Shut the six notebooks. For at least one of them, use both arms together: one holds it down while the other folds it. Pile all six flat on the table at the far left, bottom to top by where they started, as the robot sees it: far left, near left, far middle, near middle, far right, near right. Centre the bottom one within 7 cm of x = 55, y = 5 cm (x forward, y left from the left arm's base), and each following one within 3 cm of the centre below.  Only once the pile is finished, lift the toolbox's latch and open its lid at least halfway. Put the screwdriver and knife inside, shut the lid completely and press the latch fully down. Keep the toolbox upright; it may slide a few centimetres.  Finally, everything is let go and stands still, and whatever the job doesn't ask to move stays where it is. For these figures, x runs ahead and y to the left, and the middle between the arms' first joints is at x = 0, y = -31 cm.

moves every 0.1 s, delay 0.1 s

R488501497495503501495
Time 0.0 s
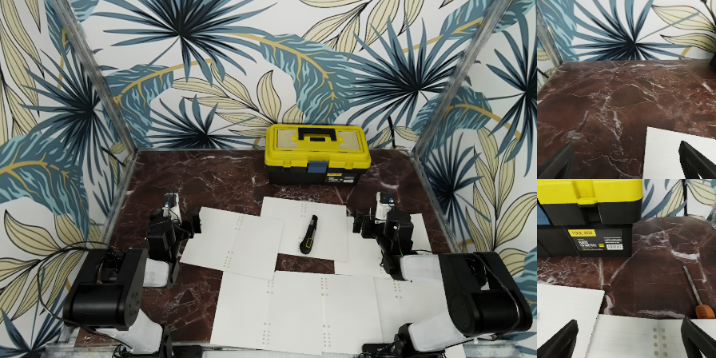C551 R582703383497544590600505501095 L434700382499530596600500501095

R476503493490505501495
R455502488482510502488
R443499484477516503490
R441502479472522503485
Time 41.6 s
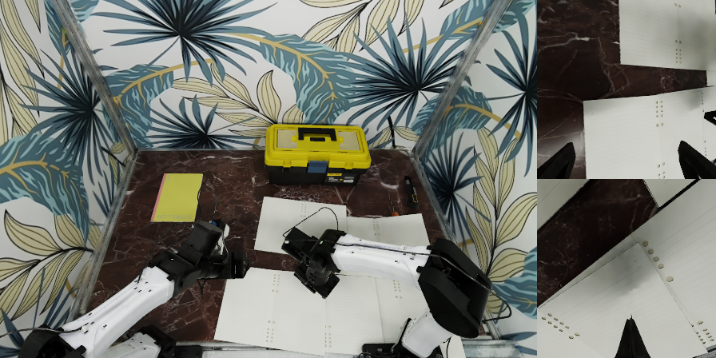C551 R533716326499600500573501432000 L478702336545583533589458484094

R497519498 L495530480477516522500
R496516500 L494530480477514522500
R496513500 L493524482480511519500
R497512500 L492519483484508517500
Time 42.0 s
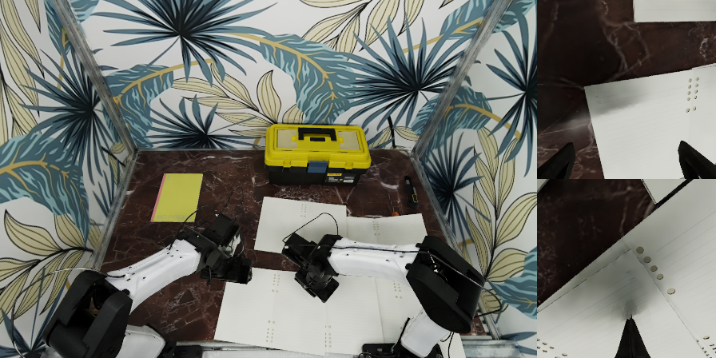C551 R533721325500600499572499431000 L478713332529595507594473477094

R499515498 L492514487489505511500
R501517497 L494513490493502507500
R504521495 L495511493496501504500
R506526493 L496512494496500503500
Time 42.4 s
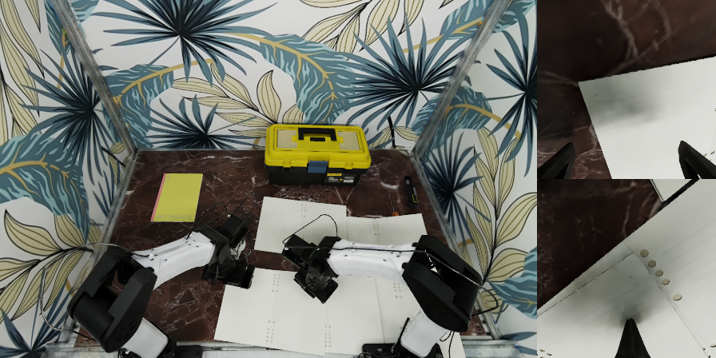C551 R533723325499600500572501431000 L477718330520598497594480474094

R506525493 L496513493496500503500
R506525493498499497500 L496513493496500502500
R505524494498499497500 L496510493497500502500
R505524494498499497500 L497508493497500502500
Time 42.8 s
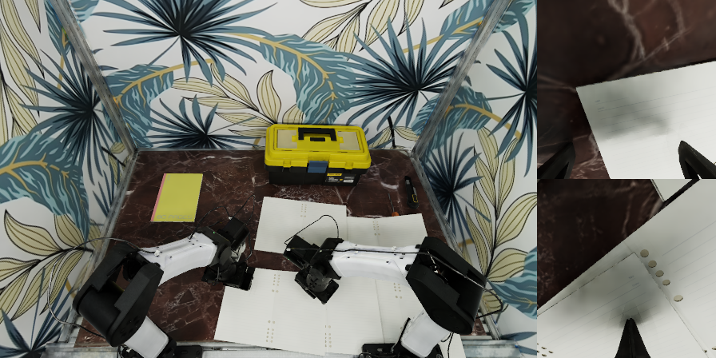C551 R533723325498600501572503431000 L476721330519598497595481474094

R505524494498499497500 L497506494497500502500
R504524494498499497500 L497506494496499502500
R504524494498499497500 L497506494496499501500
R504524494498499497500 L497506494496499501500
R504524494498499497500 L497506494496499501500
R504524494498499497500 L497506493496500501500
R504524494498499497500 L497506493496500501500
R504524494498499497500 L497506493496500501500
R504524494498499497500 L501506494496501502500
R504524494498499497500 L505506495495503503500
R504523495498499497500 L510506495495503502500
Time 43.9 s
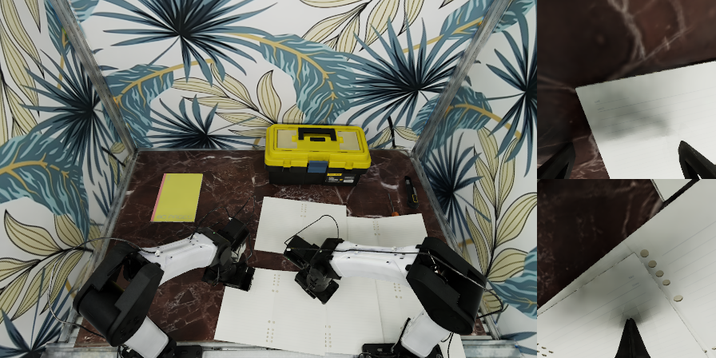C551 R533723325497600502572503431000 L476722330518598497595482473094

R504524494498499497500 L514505496495502501500
R504524494498499497500 L519504496496501497500
R505524494498499497500 L524503496497500495500
R504524494498499497500 L533499497497500489500
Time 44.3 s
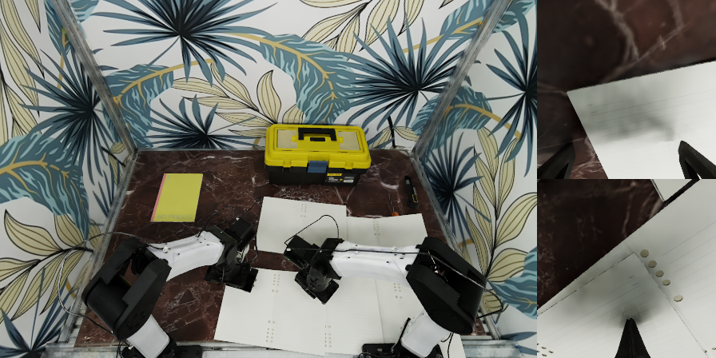C551 R533723325497600502572503431000 L478722330513599496594486470094

R504524494498499497500 L541496499497501484500
R504524494498499497500 L536495500497500485500
R504524494498499497500 L531495500497500487500
R504524494498499497500 L531494501497501486500
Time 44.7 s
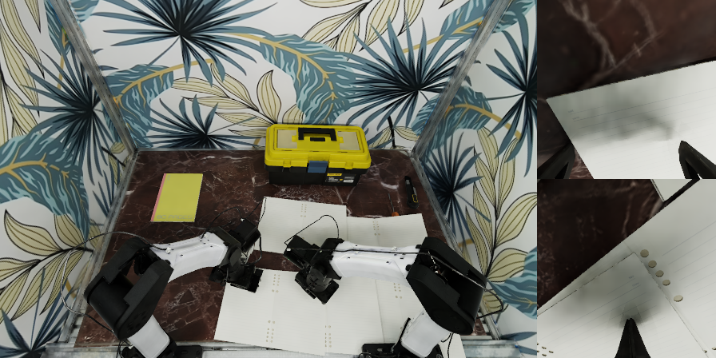C551 R533723325497600502572503431000 L481722330515599497594484469095

R504524494498499497500 L533493502497501486500
R504524494498499497500 L533487502498501485500
R504524494498499497500 L534482503498501485500
R504524494498499497500 L535477503498501485500
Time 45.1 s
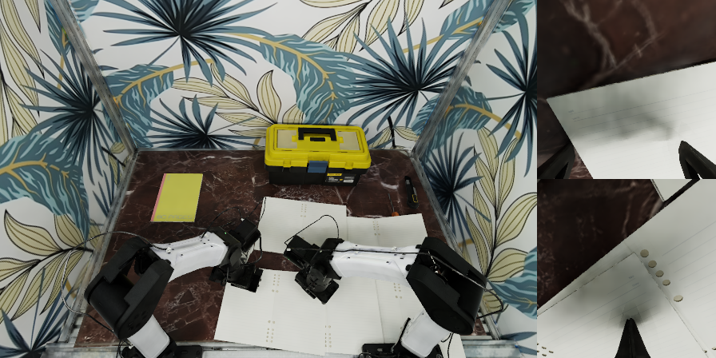C551 R533723325497600502572503431000 L481722330515599497594484470095

R504524494498499497500 L535471504498501485500
R504524494498499497500 L536466504500501485500
R504524494498499497500 L537463504502501484500
R504524494498499497500 L538462504506501483500
